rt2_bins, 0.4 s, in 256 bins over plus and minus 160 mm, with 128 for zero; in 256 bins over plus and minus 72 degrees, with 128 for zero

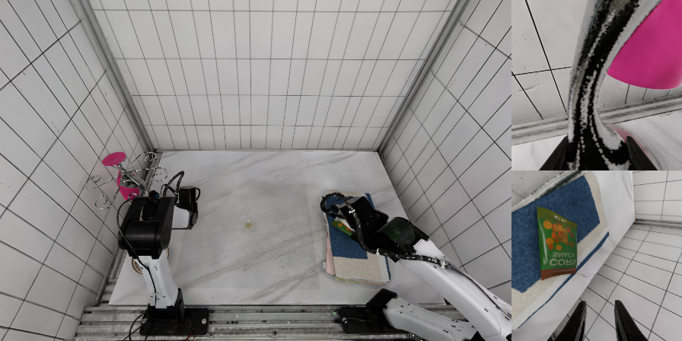R 236 -284 219, 65 -39 -65, 57 -32 76, 27. L 350 459 84, 21 96 -20, 98 -22 -1, 48. Camera -126 63 879, 65 -1 -76, -1 -100 0

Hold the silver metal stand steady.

0 128 128 128 128 128 128 178 128 129 128 127 128 107 141
